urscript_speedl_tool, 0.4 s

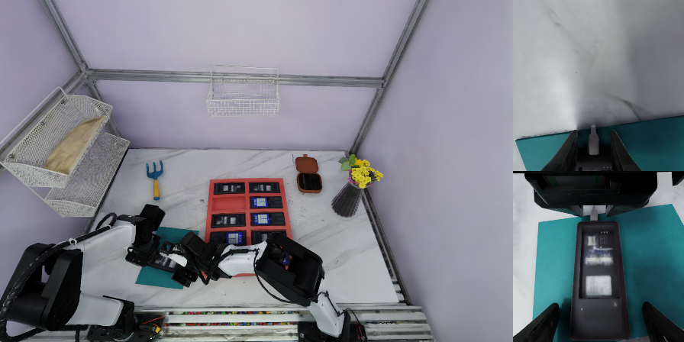R -232 839 293, -67 72 17, 25 1 97, 81. L -359 841 319, -25 97 5, 25 2 97, 32. Camera 862, 3 76 65, 100 -3 0

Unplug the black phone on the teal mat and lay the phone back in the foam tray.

speedl(in_tool([0.000, 0.000, 0.000, 0.00, 0.00, 0.00]), a=5) # right
rq_move(50) # right
speedl(in_tool([0.000, 0.000, 0.000, -0.01, 0.01, 0.01]), a=5) # left
rq_move(180) # left
